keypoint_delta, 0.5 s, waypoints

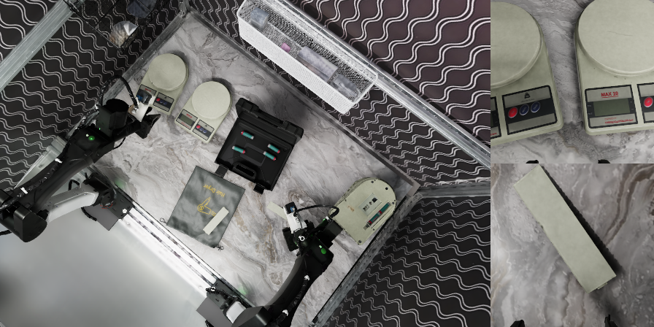R 163 1028 -91, -18 95 24, 93 8 37, 46. L -309 944 291, 44 71 55, 78 0 -63, 35. Camera 1096, 0 99 13, 100 0 0

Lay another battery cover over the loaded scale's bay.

R546496511472488468426477538 L500500500504500497497500503
